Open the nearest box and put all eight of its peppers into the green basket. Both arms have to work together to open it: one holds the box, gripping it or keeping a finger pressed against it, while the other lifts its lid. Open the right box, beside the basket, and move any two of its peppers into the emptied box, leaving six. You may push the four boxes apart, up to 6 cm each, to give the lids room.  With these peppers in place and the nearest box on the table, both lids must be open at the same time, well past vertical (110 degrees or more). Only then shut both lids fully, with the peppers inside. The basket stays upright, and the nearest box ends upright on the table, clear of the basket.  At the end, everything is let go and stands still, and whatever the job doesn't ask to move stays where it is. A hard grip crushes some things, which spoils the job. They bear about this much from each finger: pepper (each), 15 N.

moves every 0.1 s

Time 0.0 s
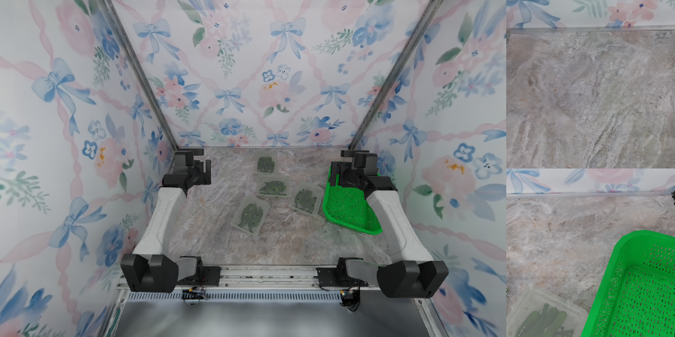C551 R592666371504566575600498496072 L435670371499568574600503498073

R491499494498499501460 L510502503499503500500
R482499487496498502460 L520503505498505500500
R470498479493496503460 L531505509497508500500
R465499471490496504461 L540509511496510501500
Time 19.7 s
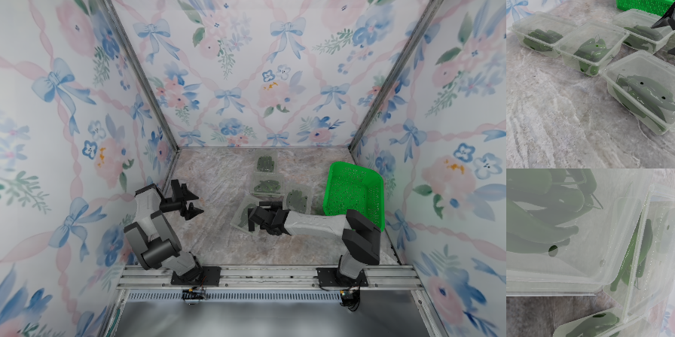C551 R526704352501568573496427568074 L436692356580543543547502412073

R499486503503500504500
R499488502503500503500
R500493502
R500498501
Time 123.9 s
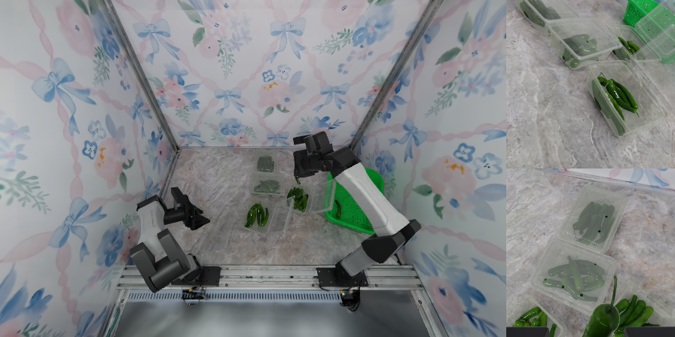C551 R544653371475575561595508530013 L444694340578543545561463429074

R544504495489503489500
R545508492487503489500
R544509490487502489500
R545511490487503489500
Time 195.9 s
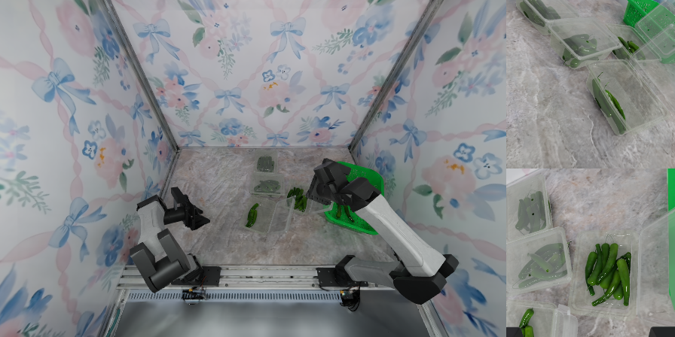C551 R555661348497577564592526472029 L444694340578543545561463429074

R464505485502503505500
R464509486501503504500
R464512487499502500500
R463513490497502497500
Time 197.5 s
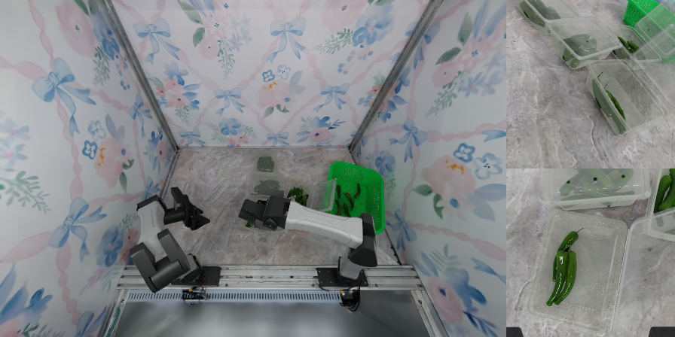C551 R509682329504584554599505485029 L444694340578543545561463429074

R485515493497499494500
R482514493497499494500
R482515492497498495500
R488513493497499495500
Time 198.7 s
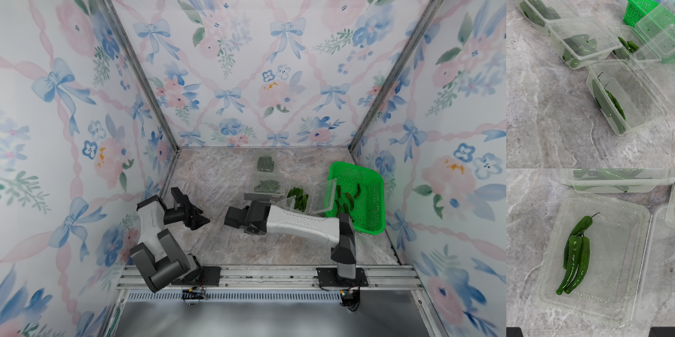C551 R501687326507585552599498489029 L444694340578543545561463429074

R497508495497500497500
R497508496497500498500
R496509496497500498500
R496509496497500498500
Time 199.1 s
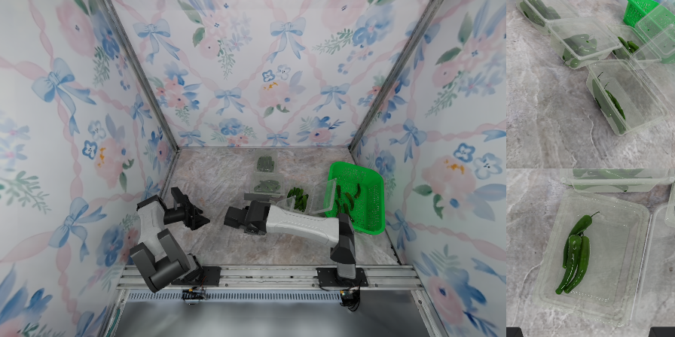C551 R500688326508585552599498489029 L444694340578543545561463429074

R496508496498500498500
R498505497
R499501497
hold
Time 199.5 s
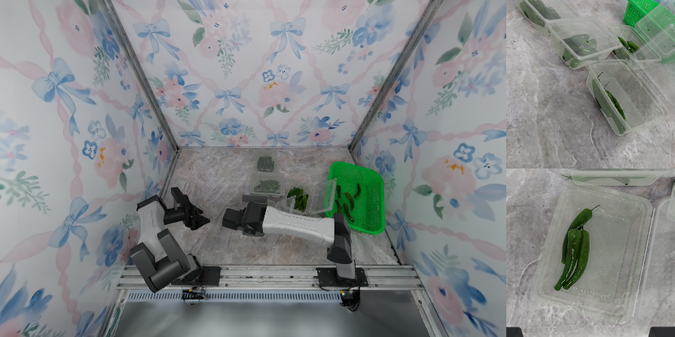C551 R500689325509586550599496489029 L444694340578543545561463429074

hold
hold
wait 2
R498507508498503503495
R495513515495506506495
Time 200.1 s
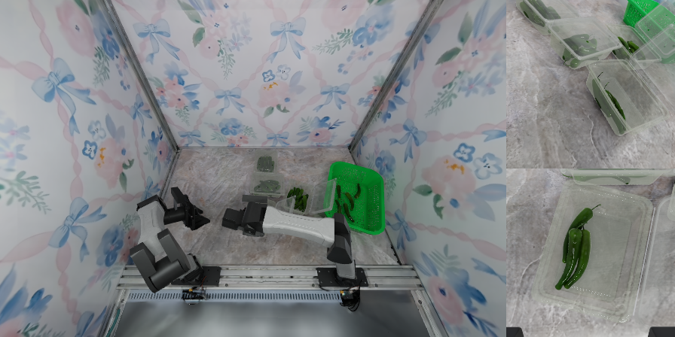C551 R500689325509586550599496489029 L444694340578543545561463429074

R492521523492509509495
R491527529491511511500
R492523523493509509500
R489522518494507509500
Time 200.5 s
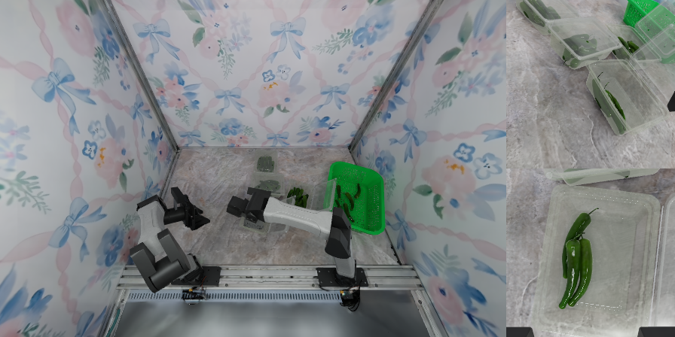C551 R499695333507591542597503477023 L444694340578543545561463429074

R488519515495505508500
R488519514495504508500
R492519514495504506500
R495517515496505505500
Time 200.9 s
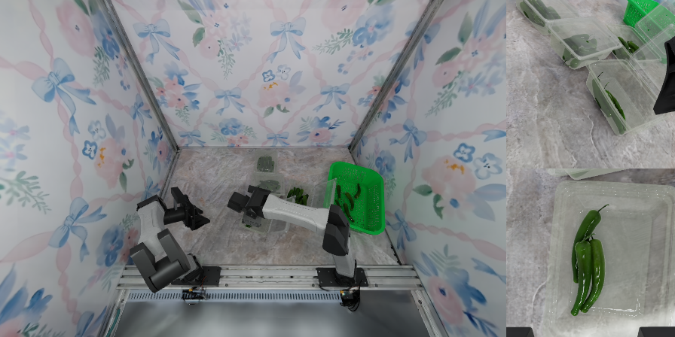C551 R496699336502593537596509473023 L444694340578543545561463429074

R496515513497504504500
R496514510498503504500
R497514509498503503500
R498514509497503502500
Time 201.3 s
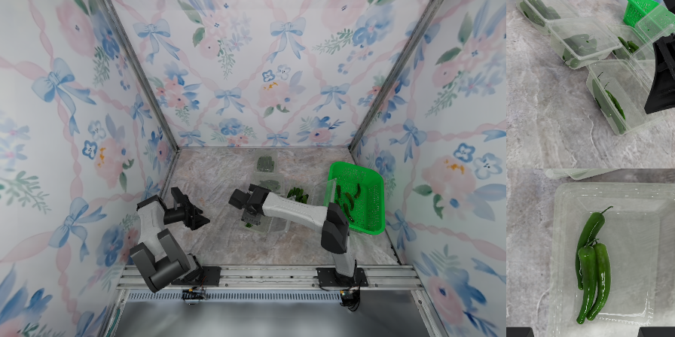C551 R495701338499594535595512471023 L444694340578543545561463429074

R498514510497503502500
R499512509498503502500
R499508507
R500506506
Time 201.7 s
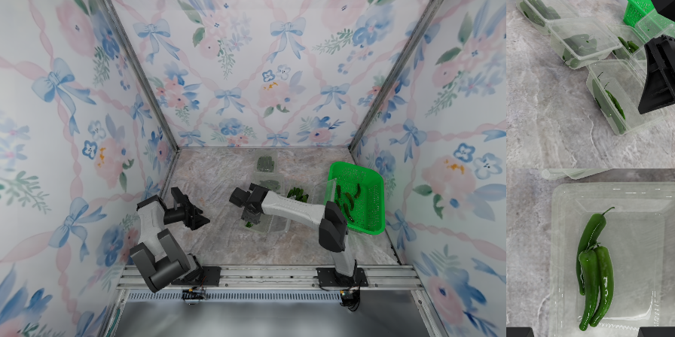C551 R494703340499594533594513469023 L444694340578543545561463429074

R501506504
R502506504
R502506504
R502505504
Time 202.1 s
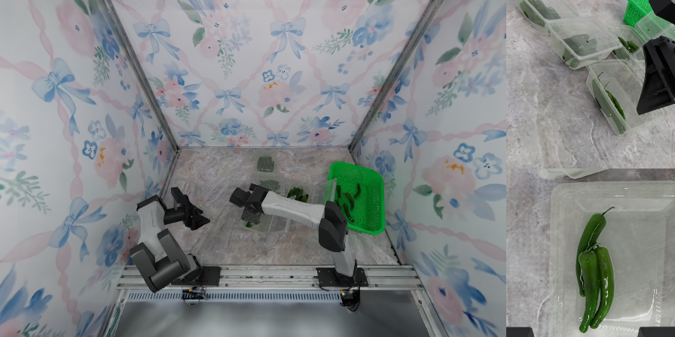C551 R495704340498594533594513468023 L444694340578543545561463429074

R501503503
R500502502
hold
hold
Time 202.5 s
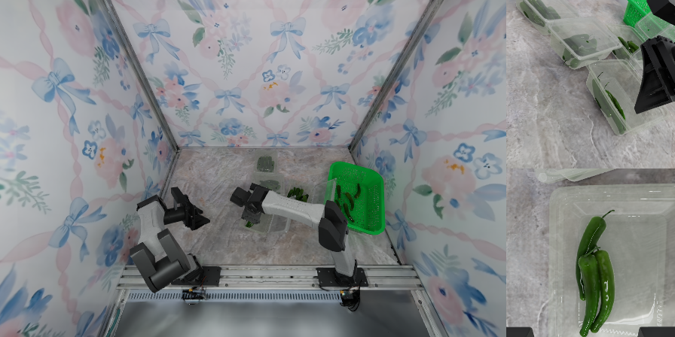C551 R495705341498594534594513467023 L444694340578543545561463429074

hold
R500509503
R500519506
R499527509
R498531511
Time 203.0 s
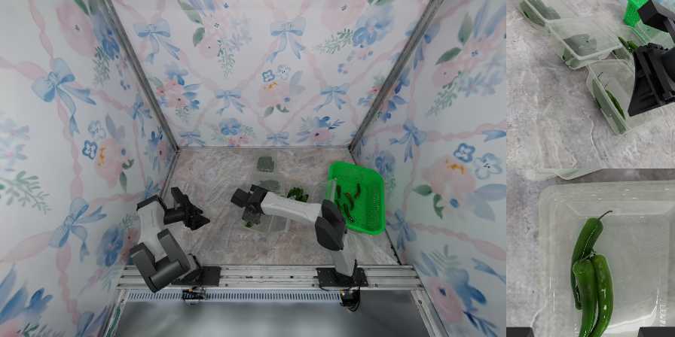C551 R495711342500594533593512466023 L444694340578543545561463429074

R496526511
R494519510
R493514509502498502500
R494513508502498502500
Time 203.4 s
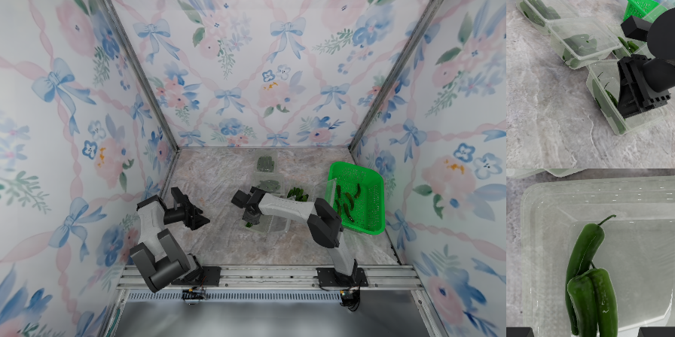C551 R495718345500594533593512466023 L444694340578543545561463429074

R496510505
R498507504
R498506503500498500495
R499506502500498500495
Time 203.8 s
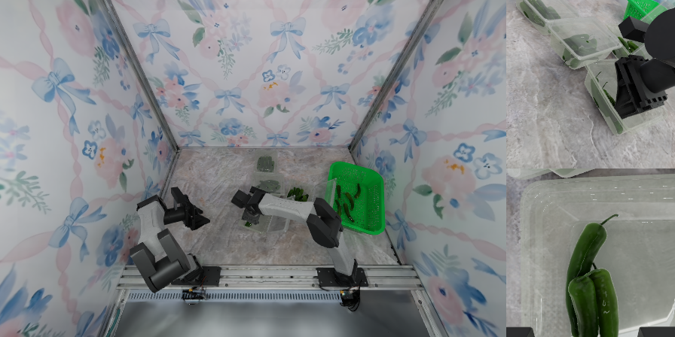C551 R494718345498594534593514466019 L444694340578543545561463429074

R500506502500498499495
R500506501500499499495
R501506500500499499495
R501506500500499499495
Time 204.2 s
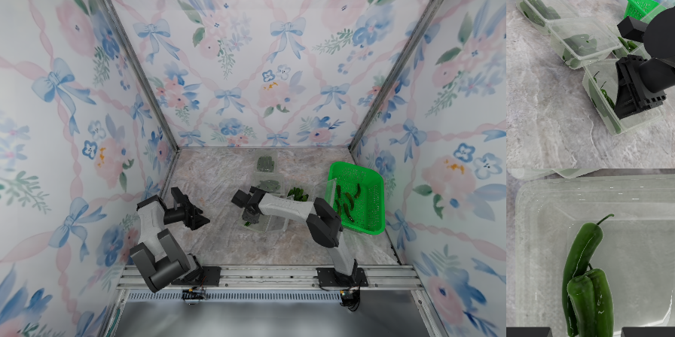C551 R494718346497594534593514467011 L444694340578543545561463429074

R501505500
R502505500
R503497499499500499495
R505489498499500499495
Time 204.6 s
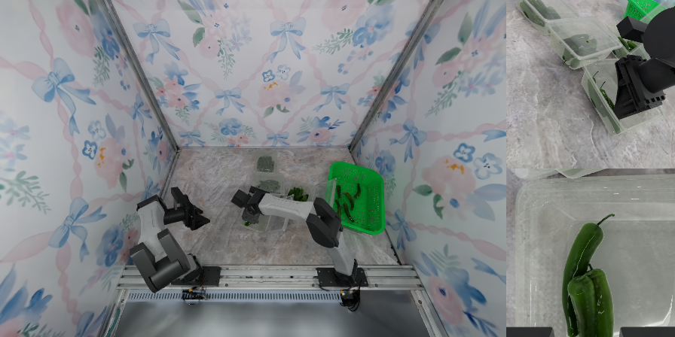C551 R493718346497594534594515468007 L444694340578543545561463429074

R506478498
R508469498
R508456497500501499506
R506445497500500500505
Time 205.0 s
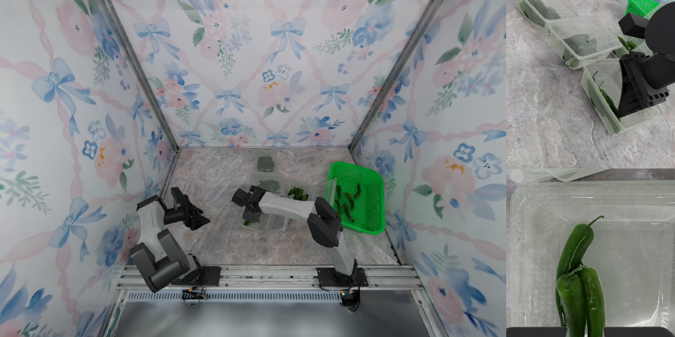C551 R495716346500595532594511467001 L444694340578543545561463429074

R504440498501500501505
R505439498501500502505
R507451496501500502505
R508463495501500501505
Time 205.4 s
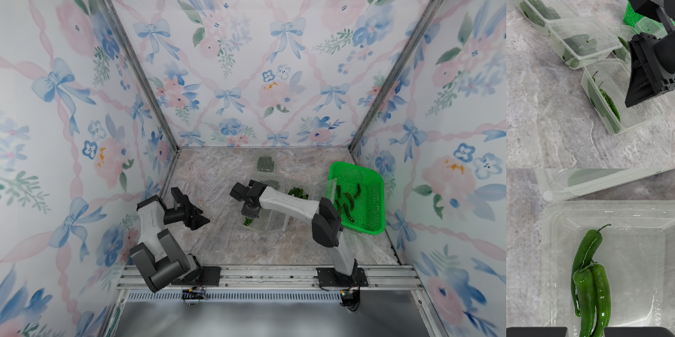C551 R495707346500595532594511467002 L444694340578543545561463429074

R508469495501500502505
R505469497502500503505
R502468498503500504500
R502469499503500504500
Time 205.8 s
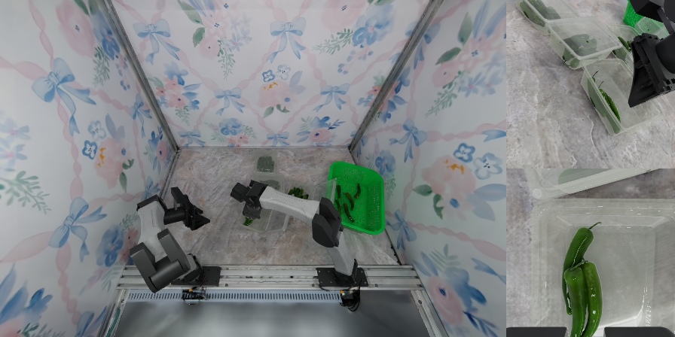C551 R496707345502595531594508467002 L444694340578543545561463429074

R501470499503500505500
R499474501503500505500
R498483501502500503500
R498495501
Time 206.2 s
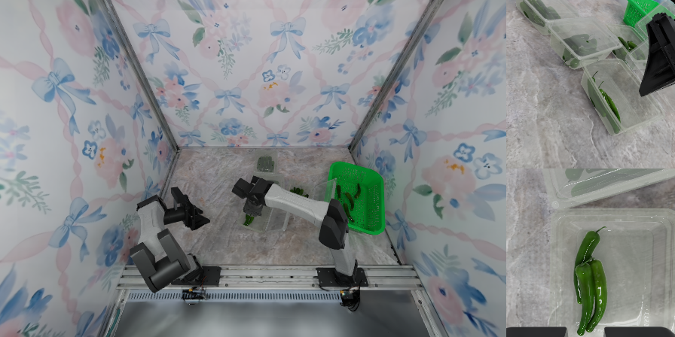C551 R496698345497594534593515468002 L444694340578543545561463429074

R500505500
R502509499
R501509499
R501509499
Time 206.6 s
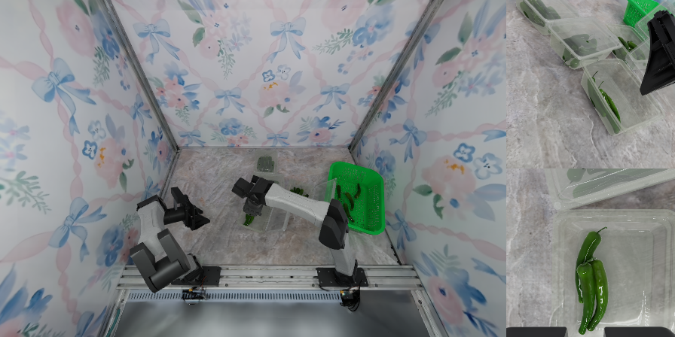C551 R496697345497594534593515468002 L444694340578543545561463429074

R501508499
R501508499
R501508499
R501507499
R501505499
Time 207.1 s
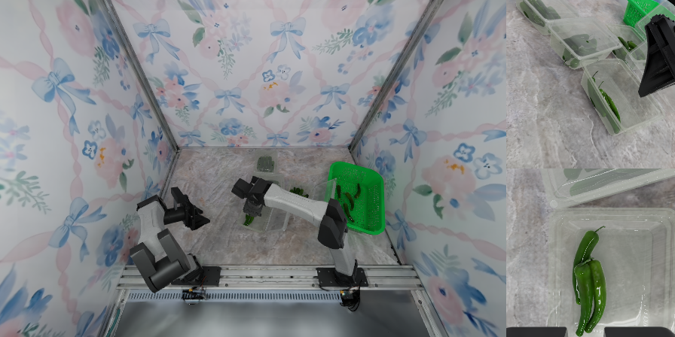C551 R496699345498594533594513468002 L444694340578543545561463429074

R500502500
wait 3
R501494493501498498500
R504489485501495496500
R508482477502492493500
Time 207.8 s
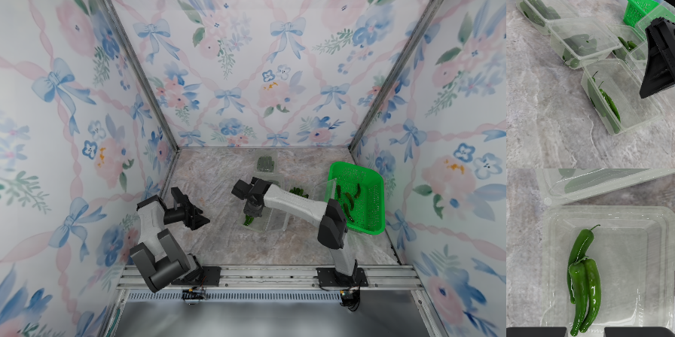C551 R497699343501595533595510469002 L444694340578543545561463429074

R509474470503488492500
R510467467504486491500
R511462468504486492500
R513460472505488493500
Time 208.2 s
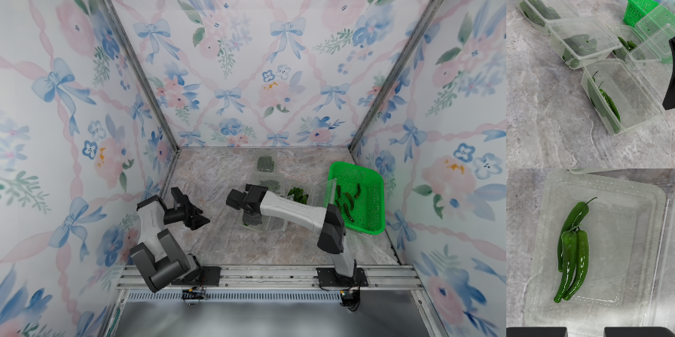C551 R498696333507594533598499482002 L444694340578543545561463429074

R515461475505489494500
R513468485504493496500
R510473493503496499500
R507478500503498502500
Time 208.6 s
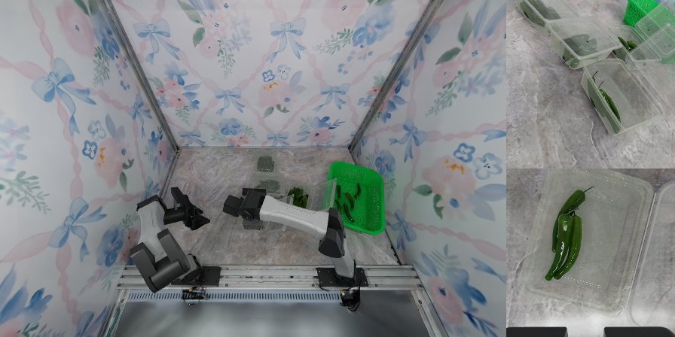C551 R500691327510593535599493490002 L444694340578543545561463429074

R504481501503499503500
R503481501503499503500
R503481501503500504500
R502482501503500504500
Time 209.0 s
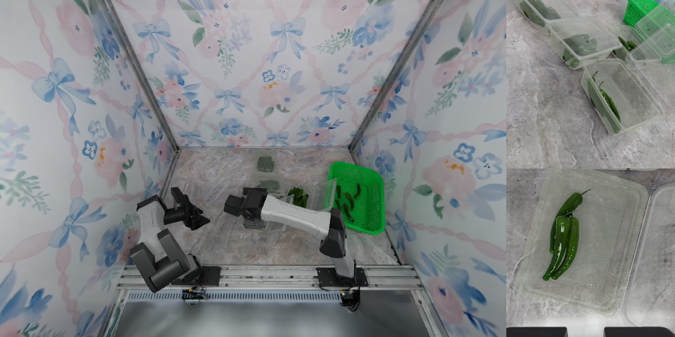C551 R501689327510593536599493490002 L444694340578543545561463429074

R500486501502500503500
R499494501
hold
R500505500
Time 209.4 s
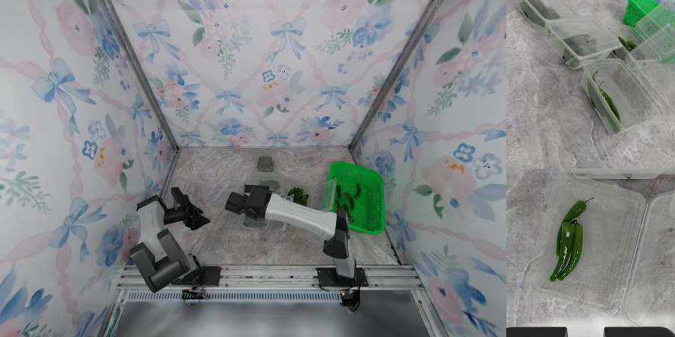C551 R501685328507592538599497490002 L444694340578543545561463429074

R500505499
R500505499
R500505500
R500505500
R499505500
R499505499
R499505500
R500504500
R500502500
hold
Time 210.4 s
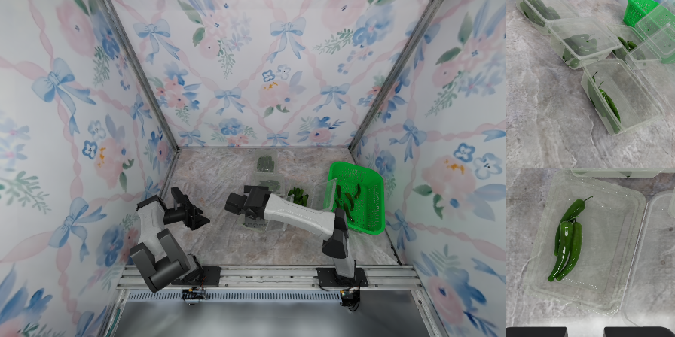C551 R501686328508592538599496490002 L444694340578543545561463429074

hold
R498506506500501503520
R496512511499502506520
R492519518499502509510
